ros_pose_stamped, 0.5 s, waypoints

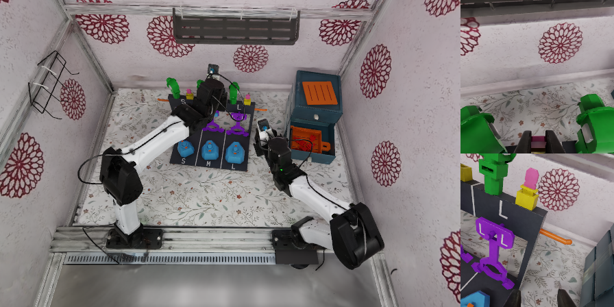R 358 -164 221, 95 20 -24, 26 -93 25, 32. L 473 7 309, 91 -16 -38, -17 -98 -1, 15. Camera -150 -33 972, 48 -1 -88, 0 -100 2
right_pose: {position: {x: 0.3576, y: -0.1635, z: 0.2211}, orientation: {x: 0.766, y: 0.180, z: 0.617, w: 0.015}}
right_gripper: {position: 0.0316}
left_pose: {position: {x: 0.4733, y: 0.0072, z: 0.3093}, orientation: {x: 0.828, y: -0.074, z: 0.553, w: 0.045}}
left_gripper: {position: 0.0150}

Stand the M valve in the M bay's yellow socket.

right_pose: {position: {x: 0.3554, y: -0.2592, z: 0.2019}, orientation: {x: 0.859, y: 0.075, z: 0.506, w: 0.021}}
right_gripper: {position: 0.0264}
left_pose: {position: {x: 0.4766, y: 0.0054, z: 0.3033}, orientation: {x: 0.827, y: -0.073, z: 0.555, w: 0.044}}
left_gripper: {position: 0.0000}
